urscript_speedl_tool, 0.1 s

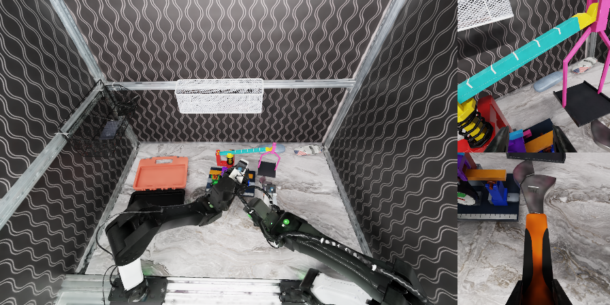R 129 713 327, 9 72 69, 99 -1 -12, 26. L 39 652 476, 42 14 90, 88 20 -44, 44. Camera 870, -2 75 66, 100 3 0

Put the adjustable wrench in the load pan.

speedl(in_tool([0.000, 0.000, 0.000, 0.00, 0.00, 0.00]), a=5) # right
rq_move(255) # right
speedl(in_tool([0.012, 0.051, 0.042, -0.16, 0.09, -0.09]), a=5) # left
rq_move(137) # left
